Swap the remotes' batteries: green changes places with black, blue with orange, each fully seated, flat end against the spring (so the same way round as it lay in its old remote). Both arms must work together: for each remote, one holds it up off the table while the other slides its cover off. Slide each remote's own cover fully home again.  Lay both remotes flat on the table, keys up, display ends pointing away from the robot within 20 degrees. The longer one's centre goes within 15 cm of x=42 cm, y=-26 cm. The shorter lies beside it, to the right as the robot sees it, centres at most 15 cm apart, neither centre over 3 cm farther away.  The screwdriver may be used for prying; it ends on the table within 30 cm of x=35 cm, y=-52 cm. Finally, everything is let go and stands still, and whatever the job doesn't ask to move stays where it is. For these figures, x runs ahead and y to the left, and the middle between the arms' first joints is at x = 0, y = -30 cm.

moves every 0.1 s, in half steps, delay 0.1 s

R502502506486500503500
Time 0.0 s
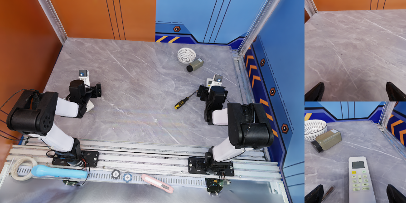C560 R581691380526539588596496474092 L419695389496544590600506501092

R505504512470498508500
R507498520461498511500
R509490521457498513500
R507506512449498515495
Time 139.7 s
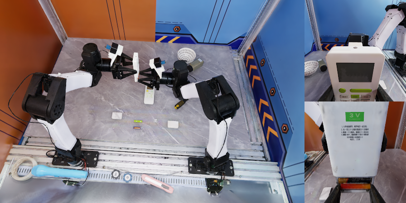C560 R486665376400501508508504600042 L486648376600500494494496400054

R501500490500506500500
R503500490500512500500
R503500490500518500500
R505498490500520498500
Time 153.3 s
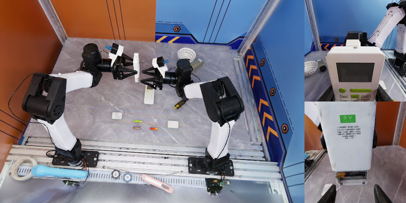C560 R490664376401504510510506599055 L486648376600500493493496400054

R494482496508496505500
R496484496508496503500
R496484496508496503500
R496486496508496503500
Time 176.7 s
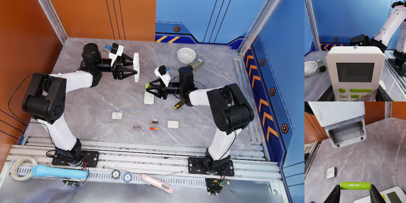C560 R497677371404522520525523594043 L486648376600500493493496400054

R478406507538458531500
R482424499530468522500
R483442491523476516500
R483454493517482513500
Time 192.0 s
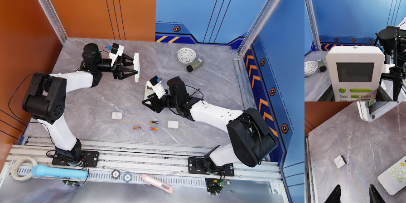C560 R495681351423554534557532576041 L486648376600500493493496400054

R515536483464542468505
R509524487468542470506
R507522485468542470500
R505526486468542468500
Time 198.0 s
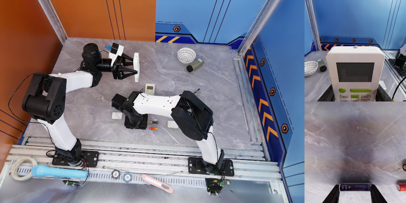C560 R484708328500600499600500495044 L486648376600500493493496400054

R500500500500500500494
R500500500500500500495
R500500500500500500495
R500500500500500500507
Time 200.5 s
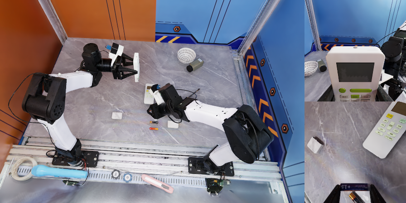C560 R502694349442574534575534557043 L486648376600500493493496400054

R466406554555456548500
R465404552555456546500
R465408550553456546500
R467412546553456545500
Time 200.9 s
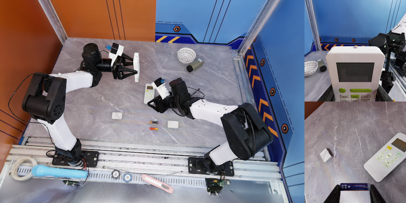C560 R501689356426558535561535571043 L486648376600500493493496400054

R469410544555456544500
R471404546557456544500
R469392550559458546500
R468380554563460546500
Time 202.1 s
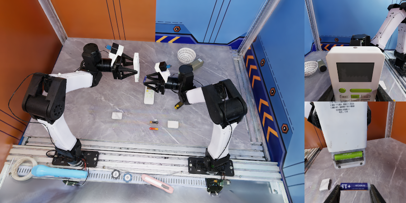C560 R494670375402508521521510597043 L486648376600500493493496400054

R477450510519494511500
R480452507517494511500
R484456505517496509500
R488460503515496507500
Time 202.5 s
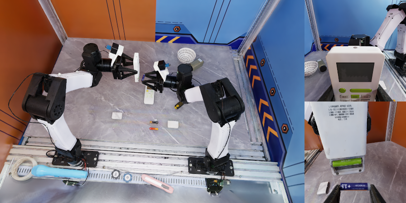C560 R492669376402505520520508598043 L486648376600500493493496400054

R488462503513496507500
R490462503513496507500
R490462505513498507500
R492468503510498505500
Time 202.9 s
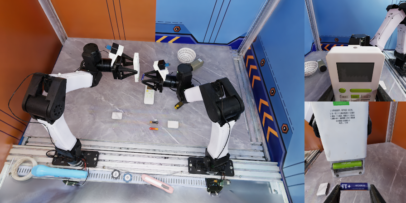C560 R492667377402504519519506598043 L486648376600500493493496400054

R494480500506498504500
R498488500
R500494500
hold
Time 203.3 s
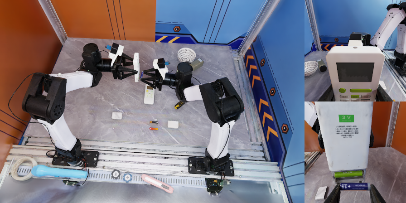C560 R491664377402501518518503598043 L486648376600500493493496400054

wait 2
R496500500
R494500500
R490500499
R488502499
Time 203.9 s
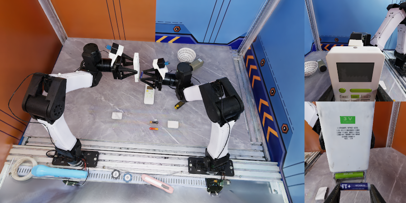C560 R490664377402501517517503598043 L486648376600500493493496400054

R488502501
R488502505
R495504508
R497506508
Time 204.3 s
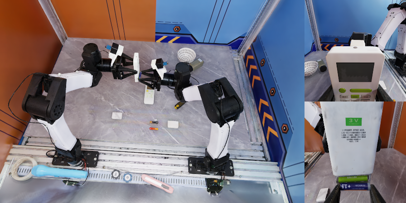C560 R488664376401501516516503599043 L486648376600500493493496400054

R497506508
R497506508
R497506508
R496504506
R498504504
hold
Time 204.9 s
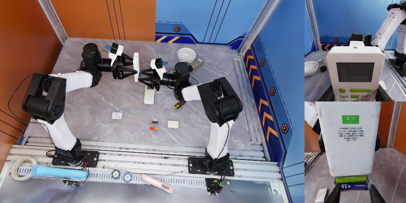C560 R488664376401501517517503599043 L486648376600500494494497400054

hold
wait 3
R496500500
R490502501
R492500501
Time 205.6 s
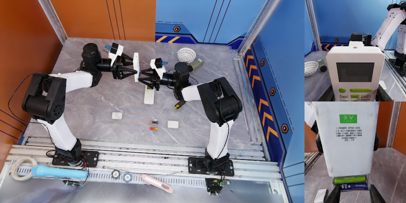C560 R488664377402501518518503598043 L486648376600500494494497400054

R494500498
R495500492
R495500486
R495500480
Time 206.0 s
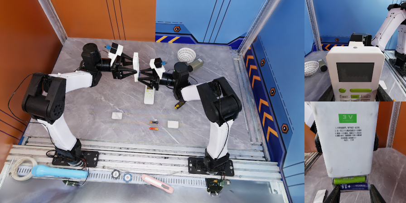C560 R487664377402501518518503598043 L486648376600500494494497400054

R494500474
R496500466
R495500458
R495498450
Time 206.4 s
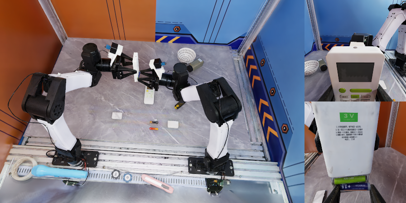C560 R487665377402501520520503598043 L485648376600500494494496400054

R496496448500494500500
R497496454500492500500
R497496458500490500500 L502498504
R493496462500484500500 L501498508
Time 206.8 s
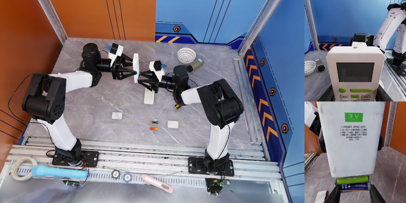C560 R487665375403501522522504597043 L486648375600500491491495400054

R491496462500478500500 L501498508
R489496463500472502500 L501498508
R489496463502468502500 L501500508
R487496463502464502500 L500500506
R485496463502464500500 L500500504
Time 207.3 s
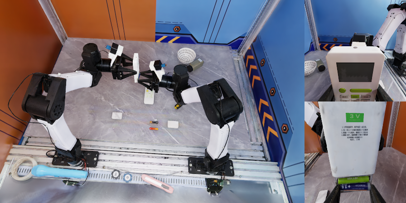C560 R487665375402501519519504598043 L486648375600500492492495400054

R481496463502466500500 L500500504
R475496462500468500500
R477498461500474500500
R479498459500476500500
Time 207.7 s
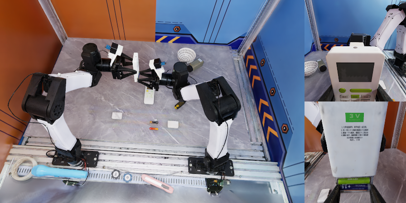C560 R486664376401501512512503599043 L485648376600500493493496400054

R481498457500478500500
R481498457500478500500
R483498463500478500500
R486498469500478500500
R486498475500478500500
R489498479500480500500
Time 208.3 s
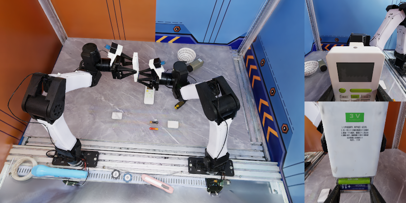C560 R486664376401501511511503599043 L485648376600500494494496400054

R488498477500482500500 L504502496
R488498475500482500500 L504502494
R488498473500484500500 L503502492
R488498473500484500500 L503502492
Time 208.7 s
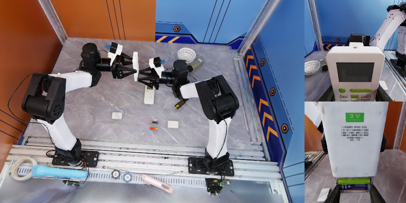C560 R486664377400500508508503600043 L485648377600500495495496400054

R488498473500486500500 L503502492
R488498473500486500500 L503502492
R490498475500486500500 L502502494
R490498477500488500500 L502502496
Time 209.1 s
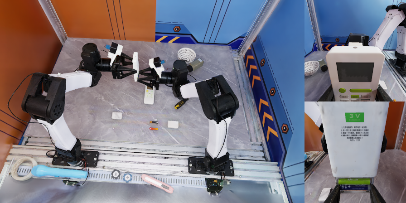C560 R486664376400500507507503600043 L485648376600500494494496400054

R491498481500490500500
R491498485500492500500
R491498485500492500500
R493498488500494500500
R495498490
R496498494500496500517
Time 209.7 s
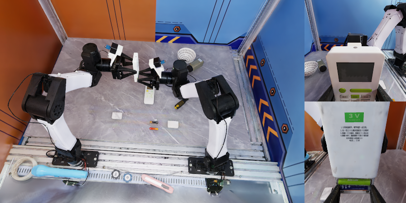C560 R486664375400501506506504600043 L486648376600500493493496400054

R498498494500498500517
R498500498500500500510
L502502496
L502502496
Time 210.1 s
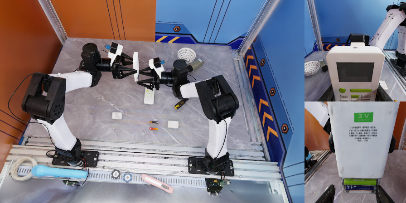C560 R486664374400501503503504600059 L486648377600500495495497400054

L502502494
R508500503 L500502496
R516500505500506500500 L502502496
R518500505 L502502496
R522500504500506500500 L500502496
R528500506500508500500 L500502496
R535500508500508500500
R535500508500510500500
R533498510500510500500
R531498512500512500500 L496500502
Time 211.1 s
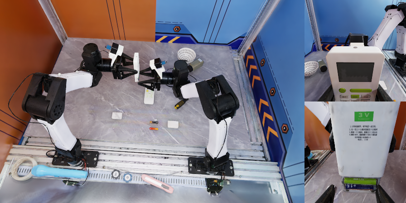C560 R487665373400501502502503600059 L486648376600500493493497400054

R527496514500512500495 L496500504
R525494514500512500495 L496500504
R523494514500512500494 L496500504
R521494517500512500494 L496500506
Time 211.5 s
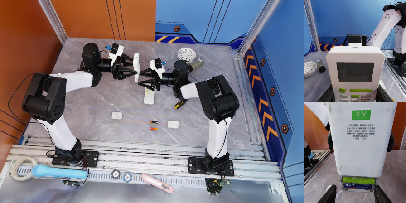C560 R487665373400500502502503600054 L486648375600500492492497400054

R521494515500512500494 L496500506
R521494515500512500494 L497500508
R521494513500510500494 L498500506
R521494511500510500494 L500500506
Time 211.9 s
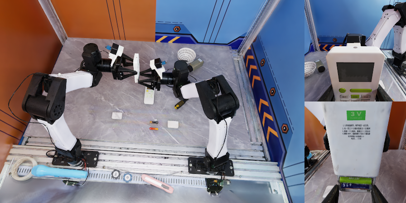C560 R487665374400500503503503600046 L486648375600500491491497400054

R521496509500508500494 L500500506
R521494509500508500494 L500500506
R521494509500508500495 L500500506
R516494505500506500495 L498500506
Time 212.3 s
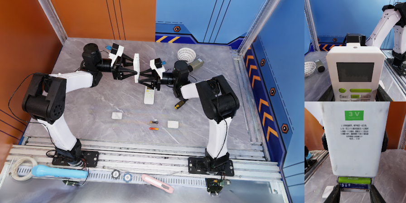C560 R487665374400501504504504600043 L487648375600500491491496400054

R512496505500504500507 L496500506
R506496504 L496500504
hold
R500502504 L498500494
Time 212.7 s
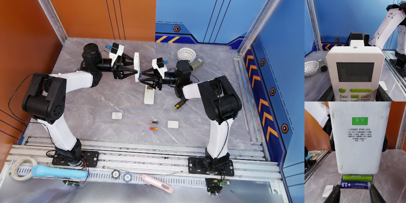C560 R489664374400500505506503600043 L486648377600500495495496400054

R500504504 L499500492
R500504504 L499500492
R500504504 L499500492
R500502504 L500500494
R500502502 L500500496
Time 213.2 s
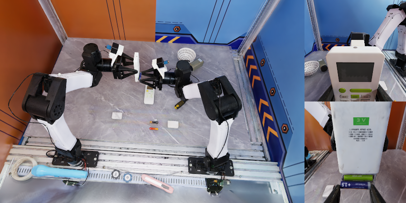C560 R489664374400500505506503600043 L486648376600500494494496400054

R500502502
hold
hold
hold
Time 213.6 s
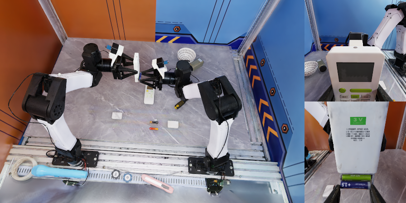C560 R489664374400501506506504600043 L486648376600500493493496400054

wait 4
R502502506500508500500
R507504510500514502500
R509504511500518502500
R509498511502520502500
R507488510506516502500
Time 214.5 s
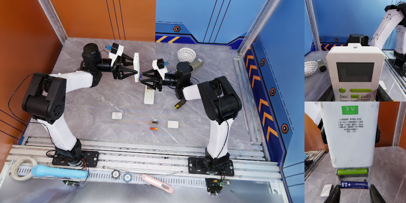C560 R490666376401502512512506599043 L486648376600500493493496400054

R504482506508510503500
R502480502508504503500
R500484498506502504500
R500486496506500504500
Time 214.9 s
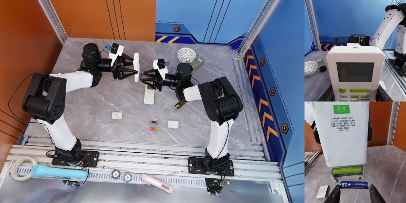C560 R491666377402502517517506598043 L486648376600500493493496400054

R500486496506500502500
R500486496506500502500
R500488496
R500494498
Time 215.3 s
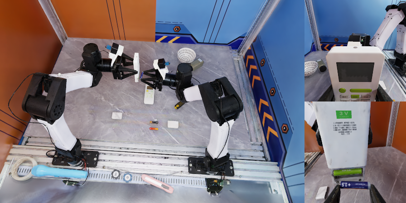C560 R491665377402501518518504598043 L486648376600500493493496400054

hold
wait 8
R494504500
R490504499
R486504501
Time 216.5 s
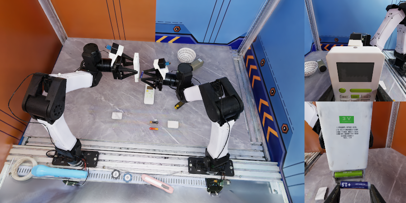C560 R491664377402500518518503598043 L486648376600500493493496400054

R482504499
R484504501
R490504503
R494504504
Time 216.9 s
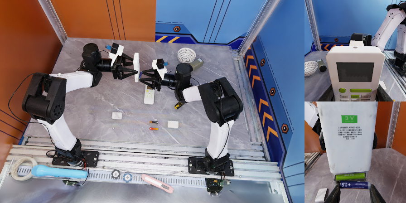C560 R489664376402500518518503598043 L486648376600500493493496400054

R494504504
R494504504
R494504504
R494504504
R496504504
R496504504
R496502504
R498502502
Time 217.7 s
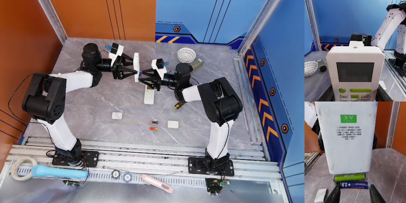C560 R489664377402500518518503598043 L486648376600500493493496400054

hold
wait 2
R496500502
R490500503
R490500501
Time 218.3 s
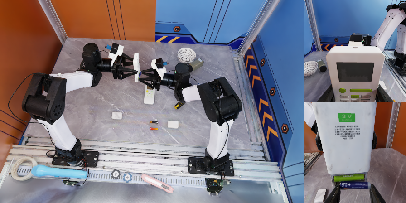C560 R488665377402500518518503598043 L486648376600500493493497400054

R494500500
R497500492
R497500486
R497500482
R496500476
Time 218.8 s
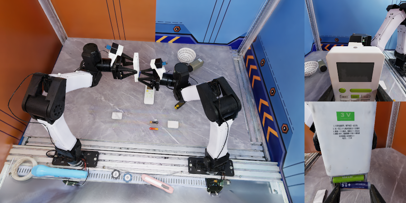C560 R487665377402500519519504598043 L486648376600500494494497400054

R496500468
R495498460
R497494452
R496494448502494500500 L500496498
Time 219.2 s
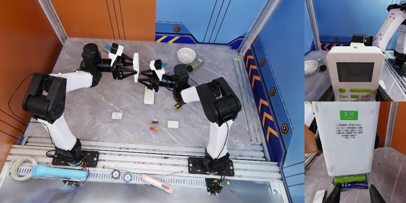C560 R487666375402501521521504598043 L486649376600500493493495400054

R499494458502494500500 L500496500
R500492464502492500500 L500496504
R496492466502486502500 L500496504
R496492466502480502500 L500496504
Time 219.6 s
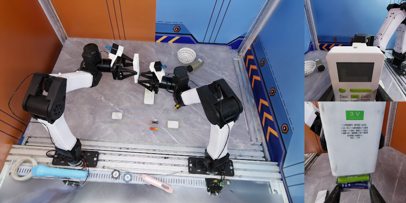C560 R487666374402501522522504597043 L486649375600500491491495400054

R494492466502474502500 L500496504
R492492466502470502500 L500496504
R490492469504466502500 L500496504
R490492467502464502500 L500496504
R484492467502466500500 L500496502
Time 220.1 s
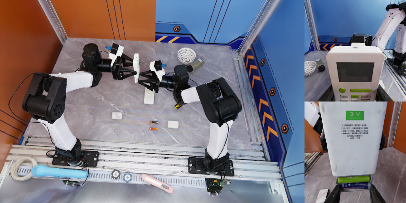C560 R487665375401500517517503599043 L486649376600500492492496400054

R478492465500470500500
R479494463500474500500
R483494461502478502500
R485494461502478502500
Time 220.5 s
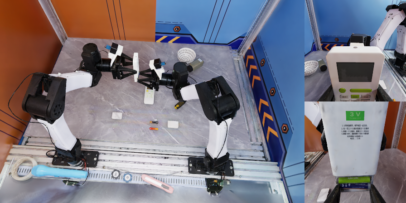C560 R486665376401500512512503599043 L486648376600500494494496400054

R485496461500478500500
R486496467502478500500
R488496471502480500500
R490496477500480500500
R493498482500482500500
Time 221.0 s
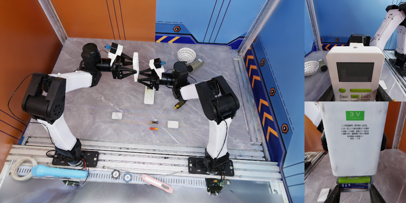C560 R486665376401500510510503599043 L486648376600500494494496400054

R493498480500482500500 L502502496
R493498478500484500500 L502502494
R492498476500486500500 L501502492
R492498476500486500500 L501502492
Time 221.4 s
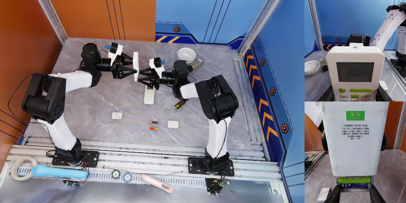C560 R486665376400500508508503600043 L486648377600500496496496400054

R492498476500486500500 L502502494
R493498478500488500500 L500502494
R493498482500490500500
R493498486500494500500
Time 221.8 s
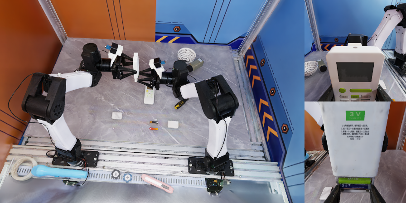C560 R486665375400500505505503600043 L486648376600500493493496400054

R493498488 L500502504
R493498488 L500502504
R495498490 L500502504
R495498490 L500502504
R495498492 L500502504
R498500494 L500502504
R498500496500498500517 L500502504
R498500498500498500517 L500502504
